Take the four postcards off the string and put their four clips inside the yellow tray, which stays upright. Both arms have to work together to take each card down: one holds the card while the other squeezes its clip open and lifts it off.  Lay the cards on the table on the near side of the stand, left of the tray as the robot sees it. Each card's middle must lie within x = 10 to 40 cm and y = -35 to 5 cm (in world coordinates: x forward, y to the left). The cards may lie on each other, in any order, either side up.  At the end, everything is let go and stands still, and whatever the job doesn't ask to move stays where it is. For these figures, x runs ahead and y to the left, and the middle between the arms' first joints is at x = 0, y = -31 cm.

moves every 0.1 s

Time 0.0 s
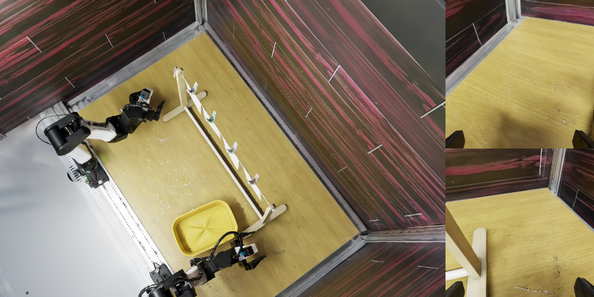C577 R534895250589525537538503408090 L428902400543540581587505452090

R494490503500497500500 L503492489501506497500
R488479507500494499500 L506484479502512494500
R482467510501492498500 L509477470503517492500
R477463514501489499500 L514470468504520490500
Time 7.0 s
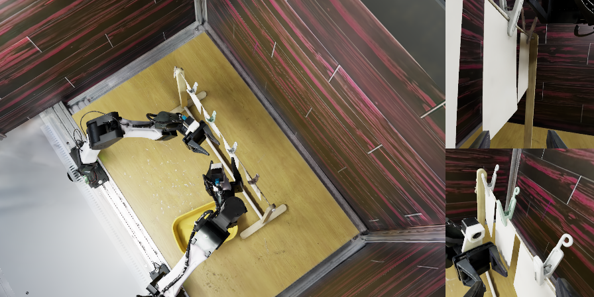C577 R498803312493521597598481511058 L491842329570466437432496427046

L502505500
L501504501
L501503501
L500502501
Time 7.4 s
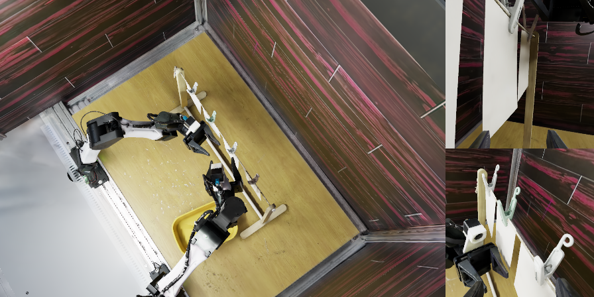C577 R498803312492521597598482512058 L491842329570467437432495427046

L500502501
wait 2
R504501507 L510501505
R508502514 L521500509500501500500
R511503518 L527499507500503499500
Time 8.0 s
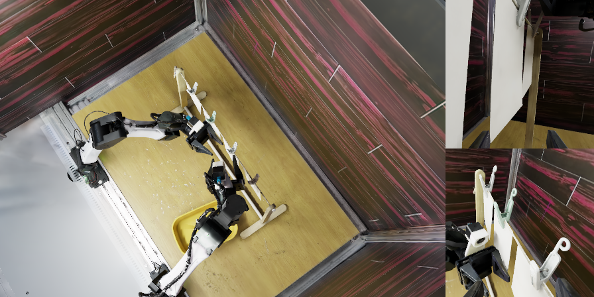C577 R500803315492521597598481512058 L495844330570467437432494427046

R511505520 L526496501501505499500
R507503513 L514494497501505499500
R506501511 L508492492501506499500
R506500509 L504492487501507499500
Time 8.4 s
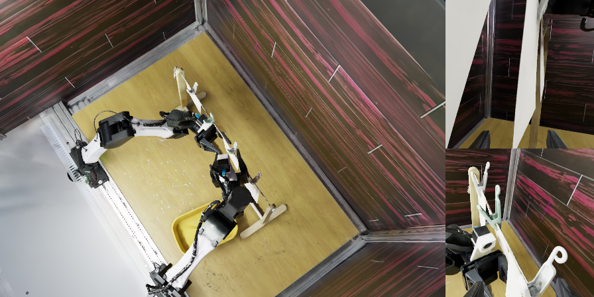C577 R502805319491521597597481513058 L501845330568467435429494430046

R506500509 L503493487501507499500
R506503509 L502495486501508499500
R505504509 L501495489501508499500
R506503509 L500494489501508498500
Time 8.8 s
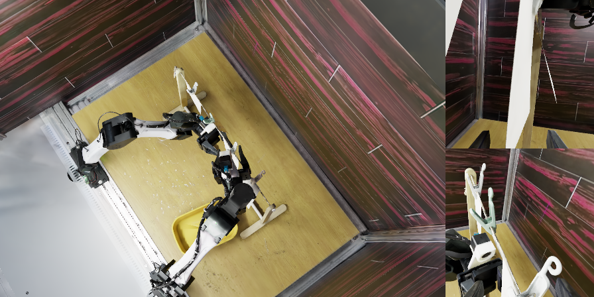C577 R504805322491521597597481513058 L502845327564468430425492434046

R505503506 L498493491501506498500
R505503506 L496492490501506497468
R505503507 L495491490502507496468
R505502508 L496490491502507496483
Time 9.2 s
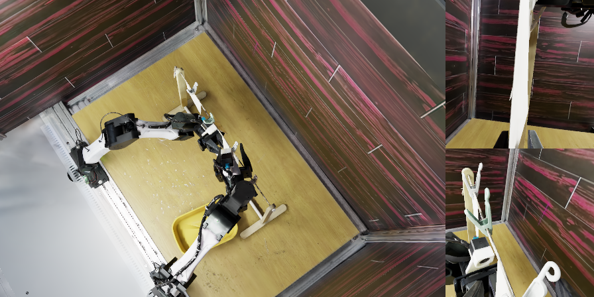C577 R505805324491521597597481513058 L502845325561468427422491438015

R504503506 L496491493502506496500
R503503503 L496492495501504496500
R502502502 L496492496501503496500
R502501501 L497492497501502496500
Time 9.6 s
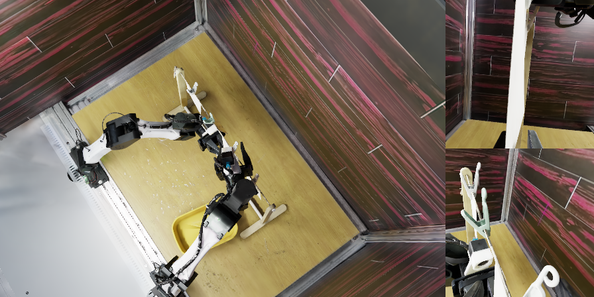C577 R505805324491521597597481513058 L502845324559468426420492441015

R502502502 L497491497502502496500
R502502502 L497492497502501497500
R502502501 L498496498
R501502501 L499498499
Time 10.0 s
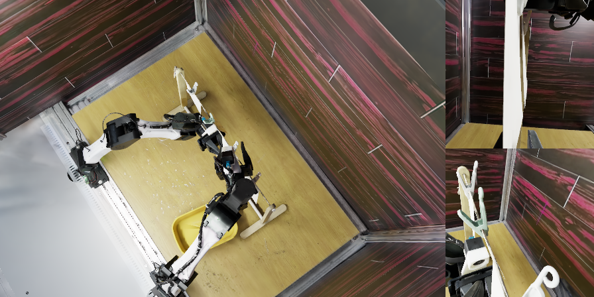C577 R506806325492521597597481512058 L502844324557468424419494442015

R501501500 L499498499
L499498500
L499498500
L500498500
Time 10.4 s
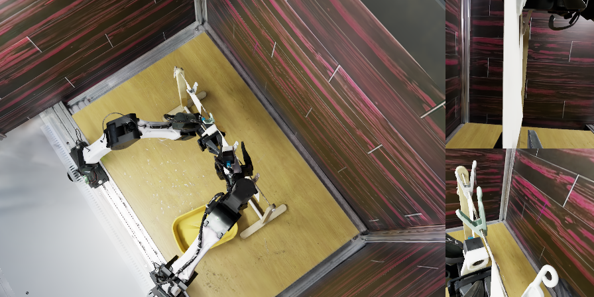C577 R506806325493522597598481511058 L502844323557468424419494442015

L500498500
L499498500
L500498500
L500498500
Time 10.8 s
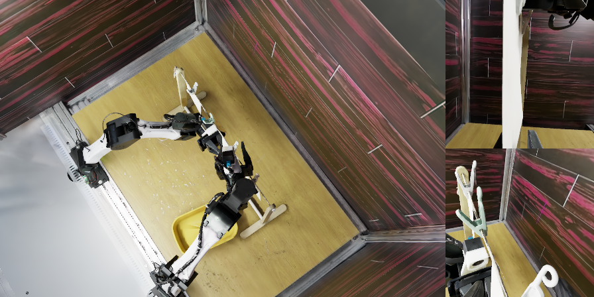C577 R506806325493522597598481511058 L502844323557468424419495442015

hold
L499498500
L499497500
L499497500
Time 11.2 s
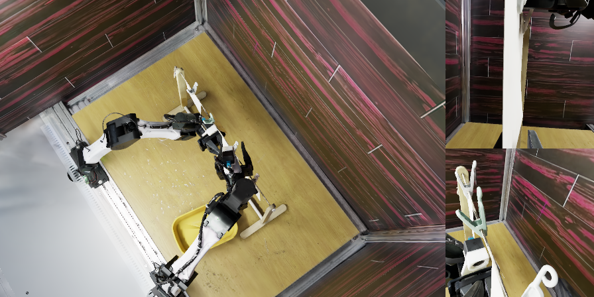C577 R506806325493522597598482511058 L502844323557468424419494442015

L499497500
L499497500
L499497500
L499497500
L499498500
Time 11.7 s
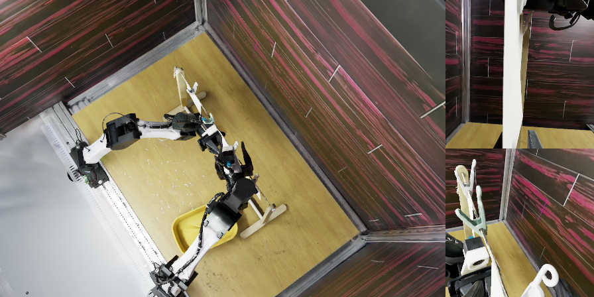C577 R506806325493522597598482511058 L502844323557468424419494442015

hold
hold
hold
hold
R499499500500500499488 L500500501499500500486
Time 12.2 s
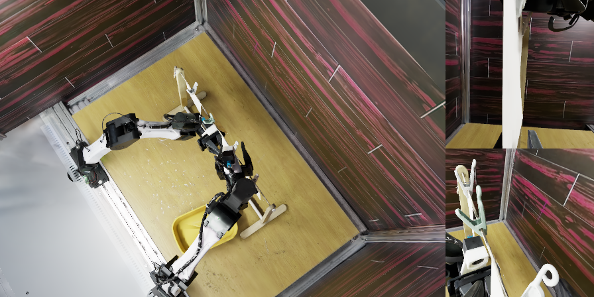C577 R506806325493522597598482511056 L502843323557468424419495442009

R499499500500500499488 L500500500499500500486
R500499500500500499493
R500499500
hold
hold
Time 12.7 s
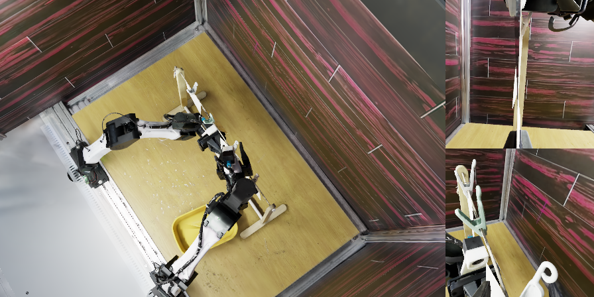C577 R506806325493522597598482511047 L502843323557468424419494442002

R499499500500500499466
R499499500500500499466
R499499499500500500481
R503503499499501501492
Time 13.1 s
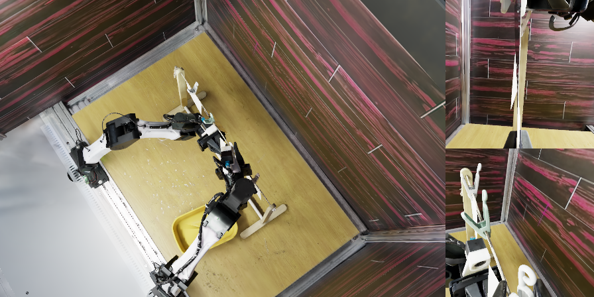C577 R505805325491521597597481513021 L501843323557467424419494442002

R503502499499502500492
R503502499499502500492
R503502500499507500490
R504502499499514499490
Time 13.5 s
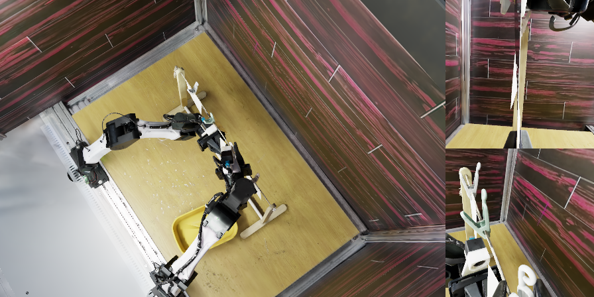C577 R505805325493521598597480511021 L501843323557467425419494442002

R504500499499519499490
R505498499499522500490
R506495500500521501490
R506493499500520501490
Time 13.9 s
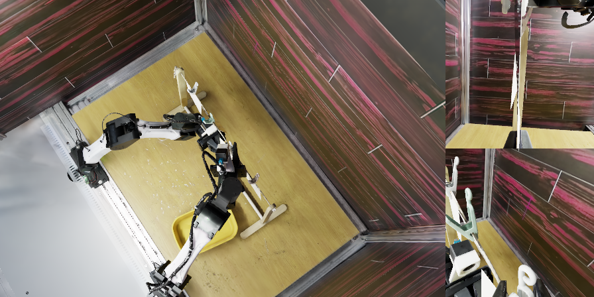C577 R505806326511523597597478494021 L501843323557467424419494442002

R506488498501518501490 L500503501
R506484497501516501490 L500505501
R504484495502512501490 L500505501
R503482496503508501490 L500506501
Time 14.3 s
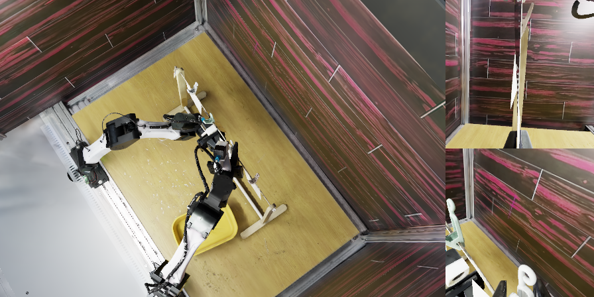C577 R506802325525523594595476481021 L501843323557467424419494442002

R502489499502504502490 L500507501
R500488501502502502490 L500509501
R499489502 L501510501
R498491503 L501511501
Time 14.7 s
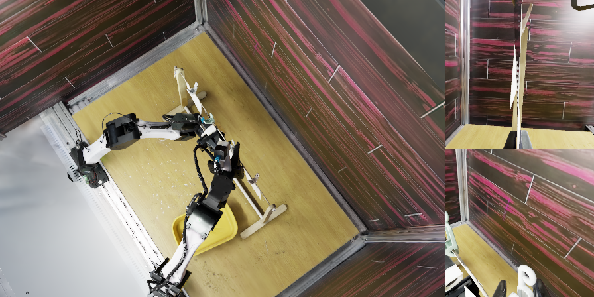C577 R507798325528521594594476478021 L501843323557467424419495442002

R498493503500501502490 L501512501
R497495503 L502512501
R497499503 L502512501
R497501503 L504513501
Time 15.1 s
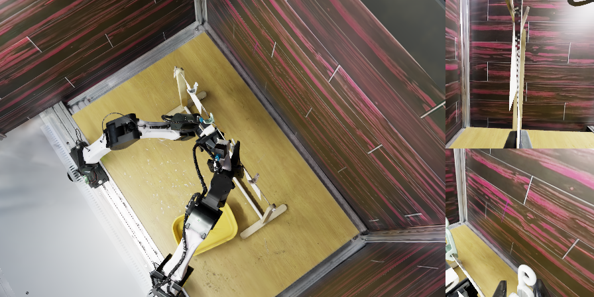C577 R507797325529522593594476477021 L500843323556466424419497441002

R497501503 L504514501500500503500
R497499503 L505515501500500504499
R497498503 L505515501500500504500
R497498503 L504513501500500504500
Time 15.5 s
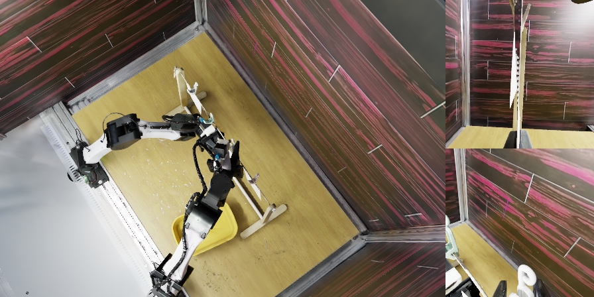C577 R507798325528523593594477477021 L501844323556466425419496441002

R499498502 L503509501
R499498501 L502505500
R500497501
R500497500
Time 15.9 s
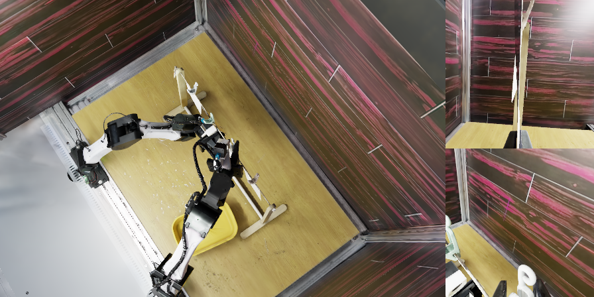C577 R507798326528523593595478477021 L501846323557467425419494441002

R500497500
R500497500
R500497500
hold
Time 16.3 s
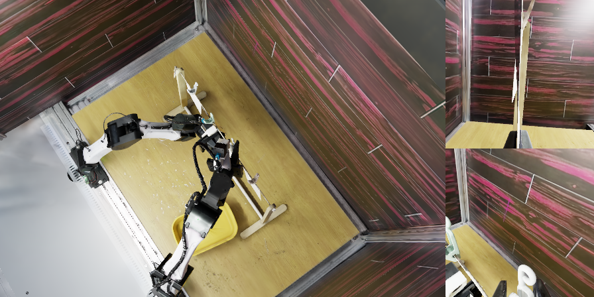C577 R507797326528522593595478477021 L501846323557467425419494441002

hold
hold
hold
hold
R489497492 L495508497500499504500
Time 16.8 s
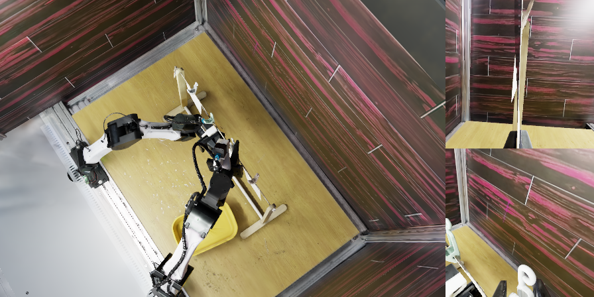C577 R506797326528522593595478477021 L501847323557468425419494441002

R478492484 L491518494499497509500
R470498473 L486519492498495513500
R465497462501501500490 L482501491498494511500
R466497456503502500490 L481482492499493506500
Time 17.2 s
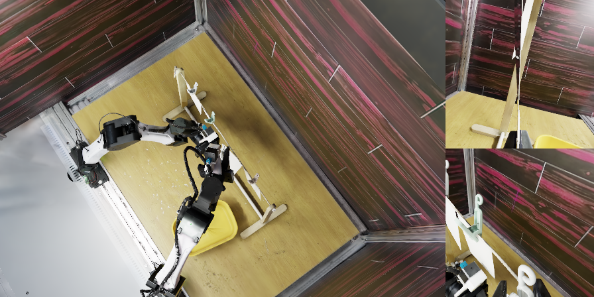C577 R498802320526528592596479479021 L498861321565478427424476440002

R474500460504503499490 L479480496498492504500
R481511466502503500490 L478489499496492506500
R486523470500504501490 L478499501495493509500
R492517480500503501490 L485495501496495505499
